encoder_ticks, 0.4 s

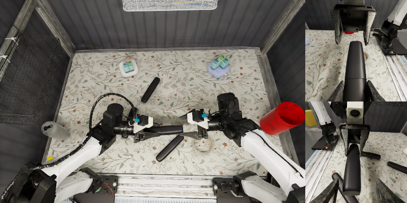R joints 18 71 39 -14 -65 -45, 212 -72 191, -1 96 -29, 100 3 3, 58. L joints -30 73 30 15 56 23, 201 29 168, 2 -96 -27, -100 -2 0, 33. Camera -1 -3 868, 42 7 -90, 2 -100 -6
2249,2850,2492,1894,1309,1533,58,1709,2879,2388,2224,2680,2315,33

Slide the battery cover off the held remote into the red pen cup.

2278,2859,2473,1950,1322,1593,57,1709,2879,2388,2224,2680,2315,0
